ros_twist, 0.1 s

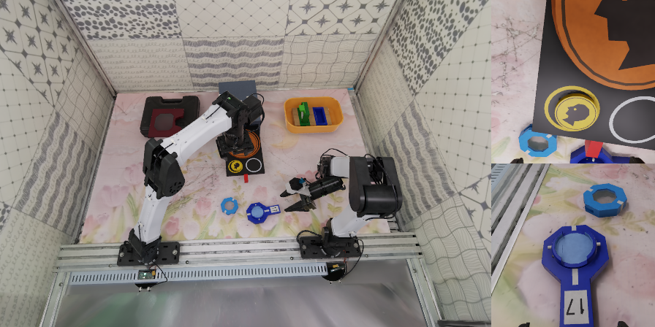R 145 -168 66, -18 86 -48, 98 15 -9, 50. L 291 5 155, 0 0 -100, 25 -97 0, 67. Camera -187 -10 941, 49 -2 -87, -4 -100 0

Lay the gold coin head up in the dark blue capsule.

right_twist: {linear: {x: 0.000, y: 0.071, z: -0.041}, angular: {x: 0.21, y: -0.25, z: -0.02}}
right_gripper: {position: 0.050}
left_twist: {linear: {x: 0.000, y: 0.000, z: 0.000}, angular: {x: 0.00, y: 0.00, z: 0.00}}
left_gripper: {position: 0.066}
